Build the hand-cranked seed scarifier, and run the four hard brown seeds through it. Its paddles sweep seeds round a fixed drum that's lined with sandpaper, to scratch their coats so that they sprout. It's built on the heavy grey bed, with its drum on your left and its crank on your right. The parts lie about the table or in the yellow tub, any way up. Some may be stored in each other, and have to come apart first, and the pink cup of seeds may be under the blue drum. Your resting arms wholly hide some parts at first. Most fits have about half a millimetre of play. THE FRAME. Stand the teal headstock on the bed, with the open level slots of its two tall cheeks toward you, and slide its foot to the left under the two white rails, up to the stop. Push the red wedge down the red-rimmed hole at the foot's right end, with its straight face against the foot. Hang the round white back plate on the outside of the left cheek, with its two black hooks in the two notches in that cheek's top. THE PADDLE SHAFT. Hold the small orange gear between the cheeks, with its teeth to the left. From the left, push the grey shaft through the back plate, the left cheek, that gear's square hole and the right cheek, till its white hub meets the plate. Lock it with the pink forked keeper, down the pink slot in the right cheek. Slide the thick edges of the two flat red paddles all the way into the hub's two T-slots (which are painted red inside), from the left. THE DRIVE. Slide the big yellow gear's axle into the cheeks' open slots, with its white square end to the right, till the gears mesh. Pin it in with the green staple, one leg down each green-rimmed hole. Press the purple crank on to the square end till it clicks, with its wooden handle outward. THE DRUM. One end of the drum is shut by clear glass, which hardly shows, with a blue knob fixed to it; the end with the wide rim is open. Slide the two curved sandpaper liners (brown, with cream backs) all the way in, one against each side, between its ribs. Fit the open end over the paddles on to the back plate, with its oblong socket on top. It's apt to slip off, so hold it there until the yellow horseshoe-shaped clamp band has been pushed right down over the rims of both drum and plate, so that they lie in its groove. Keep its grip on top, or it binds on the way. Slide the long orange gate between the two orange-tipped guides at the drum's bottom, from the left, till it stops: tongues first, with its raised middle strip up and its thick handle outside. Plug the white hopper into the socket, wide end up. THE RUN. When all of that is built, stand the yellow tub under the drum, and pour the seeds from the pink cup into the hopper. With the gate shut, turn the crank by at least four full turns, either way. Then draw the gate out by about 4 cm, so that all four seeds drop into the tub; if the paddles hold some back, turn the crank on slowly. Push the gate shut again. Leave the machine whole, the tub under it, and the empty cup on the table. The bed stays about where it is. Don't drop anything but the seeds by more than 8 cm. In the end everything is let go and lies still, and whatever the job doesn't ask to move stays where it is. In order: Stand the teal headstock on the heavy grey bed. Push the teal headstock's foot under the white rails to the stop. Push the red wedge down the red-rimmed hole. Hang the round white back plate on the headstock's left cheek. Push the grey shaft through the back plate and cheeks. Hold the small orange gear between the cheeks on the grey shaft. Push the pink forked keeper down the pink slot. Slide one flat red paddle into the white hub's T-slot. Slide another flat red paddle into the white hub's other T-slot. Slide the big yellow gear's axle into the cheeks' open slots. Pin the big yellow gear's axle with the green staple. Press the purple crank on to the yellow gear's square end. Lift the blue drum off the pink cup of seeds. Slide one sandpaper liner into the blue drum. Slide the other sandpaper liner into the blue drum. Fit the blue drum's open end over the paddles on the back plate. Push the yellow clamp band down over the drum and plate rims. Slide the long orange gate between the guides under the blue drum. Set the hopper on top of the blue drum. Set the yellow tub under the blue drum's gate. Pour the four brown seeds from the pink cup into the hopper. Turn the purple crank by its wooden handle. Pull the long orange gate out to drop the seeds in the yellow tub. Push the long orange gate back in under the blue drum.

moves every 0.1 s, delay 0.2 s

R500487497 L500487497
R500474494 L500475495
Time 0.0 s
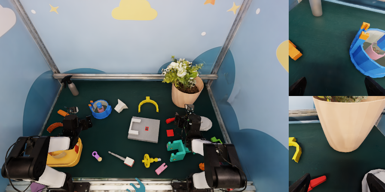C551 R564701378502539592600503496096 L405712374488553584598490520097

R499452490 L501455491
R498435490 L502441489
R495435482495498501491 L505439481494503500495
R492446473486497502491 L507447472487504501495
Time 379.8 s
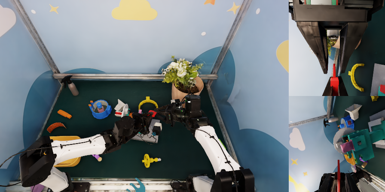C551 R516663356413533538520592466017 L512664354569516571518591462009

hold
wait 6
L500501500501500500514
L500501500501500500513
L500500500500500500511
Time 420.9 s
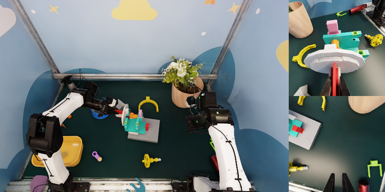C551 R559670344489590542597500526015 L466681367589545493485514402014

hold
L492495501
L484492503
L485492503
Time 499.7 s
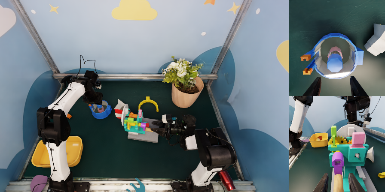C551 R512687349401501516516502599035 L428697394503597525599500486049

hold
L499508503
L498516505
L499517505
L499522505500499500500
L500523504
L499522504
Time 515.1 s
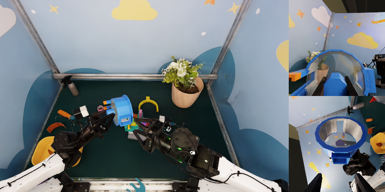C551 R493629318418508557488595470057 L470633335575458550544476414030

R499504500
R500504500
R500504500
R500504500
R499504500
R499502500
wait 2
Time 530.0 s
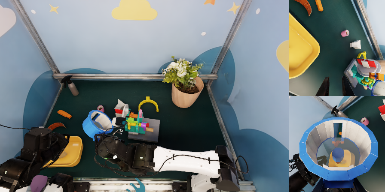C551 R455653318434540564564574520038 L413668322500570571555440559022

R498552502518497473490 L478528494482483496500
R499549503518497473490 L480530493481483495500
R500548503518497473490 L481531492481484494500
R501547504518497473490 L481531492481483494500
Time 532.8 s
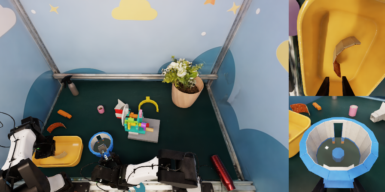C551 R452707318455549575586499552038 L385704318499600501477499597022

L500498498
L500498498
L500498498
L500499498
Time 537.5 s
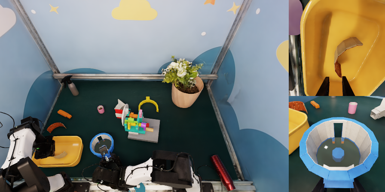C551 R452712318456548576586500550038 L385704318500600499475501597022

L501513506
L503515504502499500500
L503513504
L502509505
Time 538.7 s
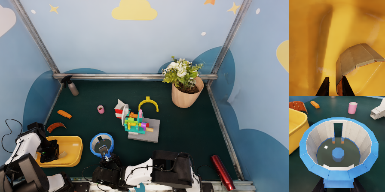C551 R452712318456548576586500550038 L386715317500600499475501597022

L504502502
L504502502
L503501501
L502501501
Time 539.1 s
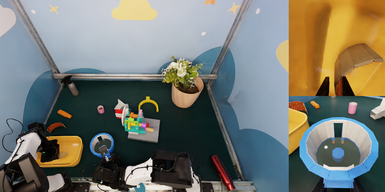C551 R452712318456548576587500550038 L386715317500600500475500597022

hold
hold
L501500500500500500477
L500500500500500500477
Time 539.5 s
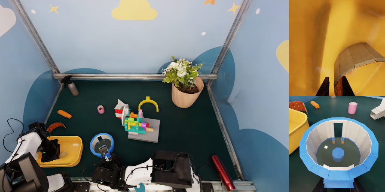C551 R452712318456548576587500550038 L386716318500600500474500597022

L500500500500500500493
hold
hold
hold
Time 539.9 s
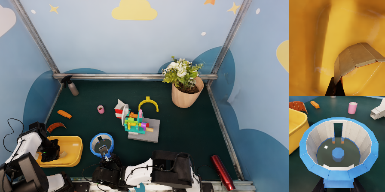C551 R452712318456548576587500550038 L386716318500600500474500597003

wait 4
L500489500
L499478500
L502461509500502500497
L504447520501503501497
L509440530501506501497
L513441531498507499497
L517454523495511498497
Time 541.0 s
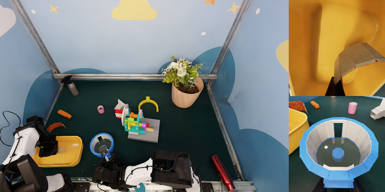C551 R452712318456548576587500550038 L386705323499600502477497597003

L519464515495516498497
L519478503495520499497
L517486498496523499497
L515492496497525500497
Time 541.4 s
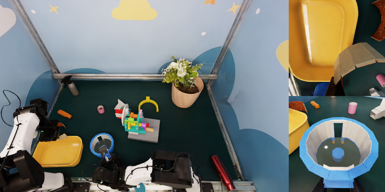C551 R452712318456548576587500550038 L391691334499600503491497600003

L514494498498526500497
L513495500499527500497
L512495501500528500497
L512495501500528501497
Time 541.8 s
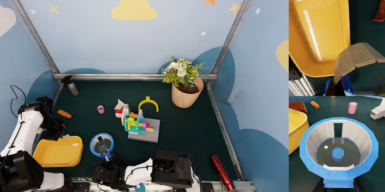C551 R452712318456548576587500550038 L396690333500600500511500599003

L513495501500529501497
L513496500500529501497
L512496500500528501497
L511496500501528501497
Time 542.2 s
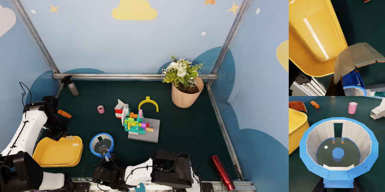C551 R452712318456548576587500550038 L400690334500600500540500592003

L512497500501528501497
L511497500501528501497
L512497500501528501497
L511497500501528501497
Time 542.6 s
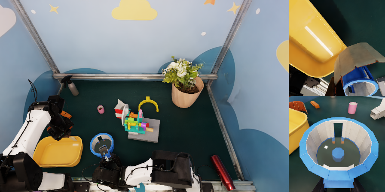C551 R452712318456548576587500550038 L405690334500600500563500578003

L512497500501529501497
L512498500501529501497
L512498500501529500497
L511498501501528500497
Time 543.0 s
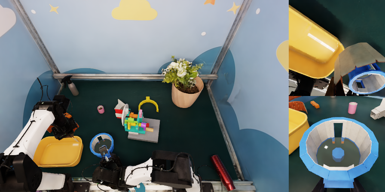C551 R452712318456548576587500550038 L409690335500600500581500558003

L511498501501528501497
L512499502501528501497
L513499503501529500497
L512499503501528500497
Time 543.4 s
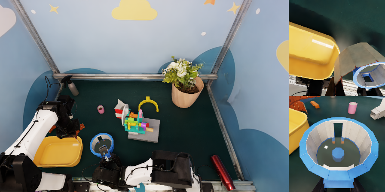C551 R452712318456548576587500550038 L413690334500600500594500534003

L512499504501529500497
L513498505502529500497
L513498506502529500497
L513497507503528500497
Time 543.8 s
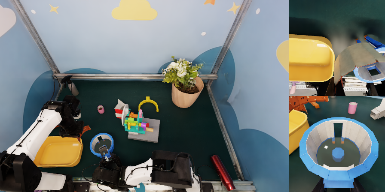C551 R452712318456548576587500550038 L416690334500600499600500508003

L513497508503528500497
L513496508503528500497
L514496509503529500497
L514495510504529499497
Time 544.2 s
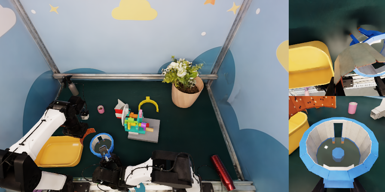C551 R452712318456548576587500550038 L420691334500600498598500481003

L514494511504529499497
L514494511505529499497
L514494511504529499497
L514494510504529499497
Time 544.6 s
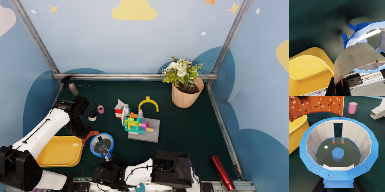C551 R452712318456548576587500550038 L424692334500600497590499456003

L514494511504528499497
L514494510504527499497
L513494510504525499497
L511494510504521499497
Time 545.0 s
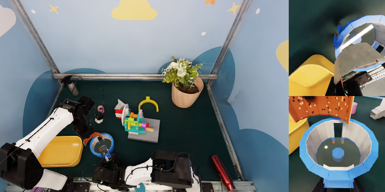C551 R452712318456548576587500550038 L428692335500600497577498436003

L510494510505520499497
L511494510504520499497
L511494510504520499497
L509494510504515499497
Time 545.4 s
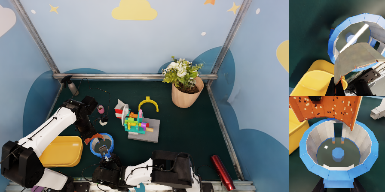C551 R452712318456548576587500550038 L431692335500600497560498420003

L505493509504509499497
L503493508504505499497
L503493508504503499497
L503493508504503499497
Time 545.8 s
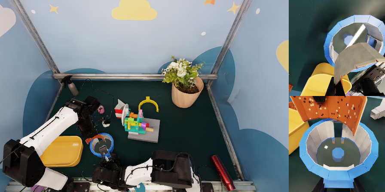C551 R452712318456548576587500550038 L433693336500600498550498413003

L503493508504502499497
L503494507503502499497
L502497504
L501499502
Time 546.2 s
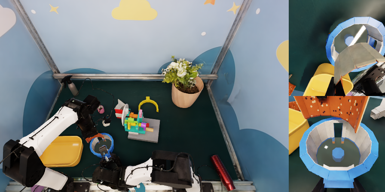C551 R452712318456548576587500550038 L433691337500600500548500412003

hold
hold
L504501500500508500497
L508501501500515501497
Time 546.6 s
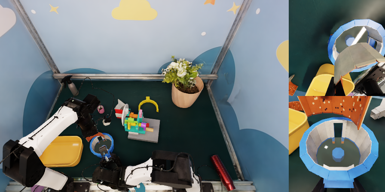C551 R452712318456548576587500550038 L433691338501600501547500412003

L512501501500521500497
L513500502500524500497
L512501502500525500497
L512501502500526500497
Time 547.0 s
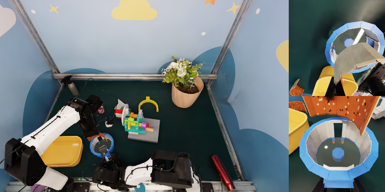C551 R452712318456548576587500550038 L436691338500600501534501406003

L512501501500527500497
L512501501500527500497
L512501501500527500497
L513501501500527500497
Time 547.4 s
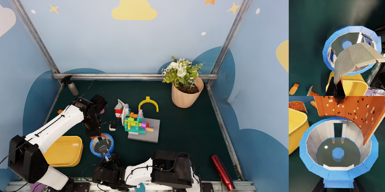C551 R452712318456548576587500550038 L440691339501600501508501400003

L512501501500527500497
L512501502500527500497
L512501501500527500497
L511501501500525500497
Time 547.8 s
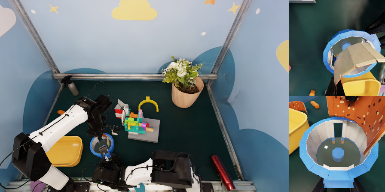C551 R452712318456548576587500550038 L445691340501600501481501402003

L508501500499519500497
L507501500499517500497
L507501500499517500497
L507502499499516500497
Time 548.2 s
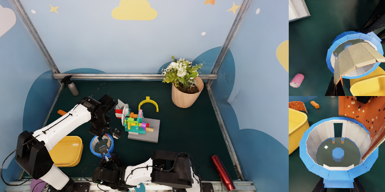C551 R452712318456548576587500550038 L448691341501600501460502408003

L507502499499515500497
L506501499499514500497
L504501499499510500497
L502501499499506500497
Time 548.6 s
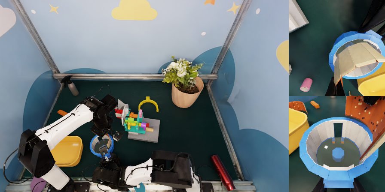C551 R452712318456548576587500550038 L451692341501600501445502416003

L500501499499503501497
hold
L500501498
L499501498
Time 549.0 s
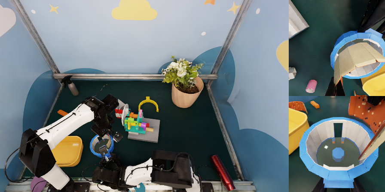C551 R452712318456548576587500550038 L452692341501600502440502420003

L499501498
L499501498
L499500498
L499500498
L499500498
L499500498
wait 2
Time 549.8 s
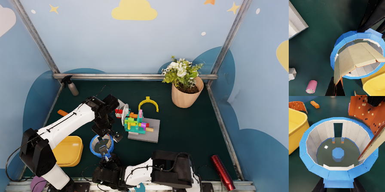C551 R452712318456548576587500550038 L452692341501600501439501421003

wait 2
L500503500
L500505500
L500507500
L500510500
L500510500
L500508500
L501506501
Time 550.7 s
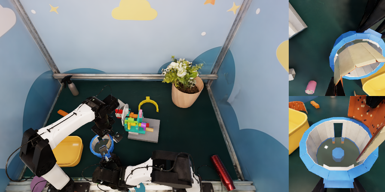C551 R452712318456548576587500550038 L452692341500600501439501421003

L501506500
L500506500
L500505500
L500504500
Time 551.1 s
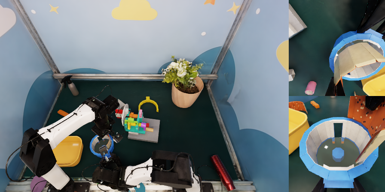C551 R452712318456548576587500550038 L452693341500600500439500421003

L501502501
hold
hold
hold
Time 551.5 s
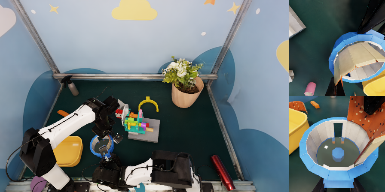C551 R452712318456548576587500550038 L452694341500600501439501421003

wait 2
L499501499
L498502500
L499502500
L499502501
L499502501
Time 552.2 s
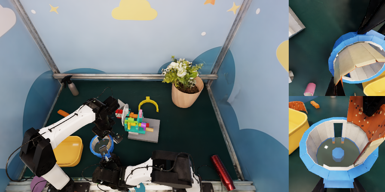C551 R452712318456548576587500550038 L452695341500600500439500421003

L499503501
L499503500
L499503500
L498505500
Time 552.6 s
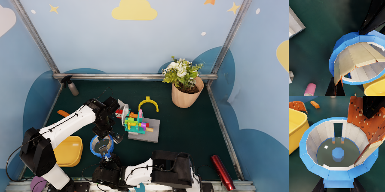C551 R452712318456548576587500550038 L452696341500600501439501421003

L498506500
L498507500
L499507500
L499508500
